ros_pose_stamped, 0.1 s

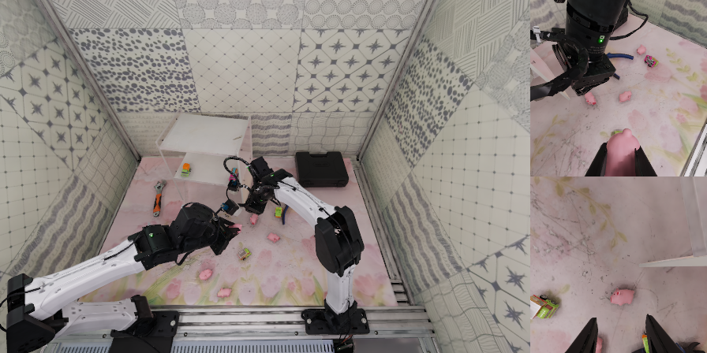R 362 -25 147, 21 40 -89, 94 -32 8, 45. L 211 16 248, 49 -62 -61, -78 -62 0, 23. Camera -119 -69 903, 63 -1 -77, -1 -100 1
right_pose: {position: {x: 0.3622, y: -0.0247, z: 0.1473}, orientation: {x: -0.785, y: -0.574, z: -0.211, w: 0.102}}
right_gripper: {position: 0.0449}
left_pose: {position: {x: 0.2113, y: 0.0164, z: 0.2475}, orientation: {x: 0.809, y: -0.390, z: 0.395, w: 0.192}}
left_gripper: {position: 0.0228}

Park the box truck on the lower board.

right_pose: {position: {x: 0.3222, y: -0.0272, z: 0.1226}, orientation: {x: -0.640, y: -0.708, z: -0.198, w: 0.223}}
right_gripper: {position: 0.0459}
left_pose: {position: {x: 0.2493, y: 0.0701, z: 0.2983}, orientation: {x: 0.839, y: -0.311, z: 0.422, w: 0.148}}
left_gripper: {position: 0.0188}
